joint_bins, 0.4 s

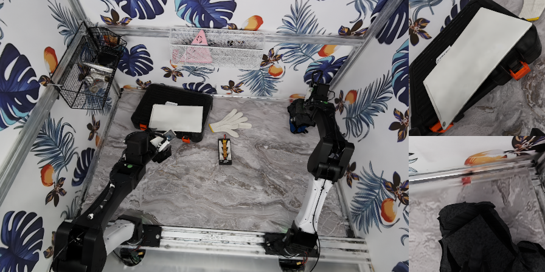R joints -10 136 121 -32 0 -1, 615 -420 118, 65 -13 -75, -18 -98 1, 9. L joints -9 64 36 -3 7 44, 348 231 182, 82 -25 -51, -53 -64 -55, 90. Camera -90 38 944, 52 2 -85, 6 -100 1

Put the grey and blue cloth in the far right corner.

128 126 124 132 129 127 0 128 128 128 128 128 128 246
